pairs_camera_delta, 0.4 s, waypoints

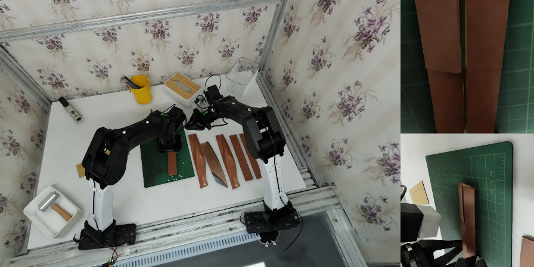R -54 -28 953, -78 39 50, 62 36 70, 7. L -128 79 953, 2 50 87, 100 -9 3, 35. Camera 877, -1 -51 -86

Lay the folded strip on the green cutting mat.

R: position x=+0 y=+0 z=+0 grip=-1 | L: position x=-2 y=+3 z=-4 rotation rx=-0.8 ry=-0.3 rz=+0.4 grip=-4
